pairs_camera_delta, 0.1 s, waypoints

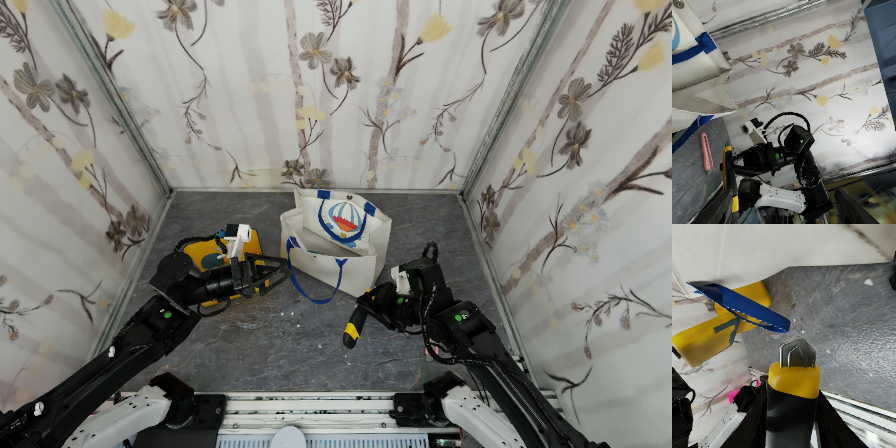R 70 189 734, -69 12 71, 56 71 43, 34. L -108 91 635, 97 -21 14, 5 -37 -93, 80. Camera 891, 2 -63 -78

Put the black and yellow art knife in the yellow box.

R: position x=-62 y=-87 z=-73 rotation rx=+15.3 ry=-19.2 rz=-0.1 grip=-34 | L: position x=-3 y=-10 z=-19 rotation rx=+3.9 ry=+2.3 rz=-2.8 grip=+1
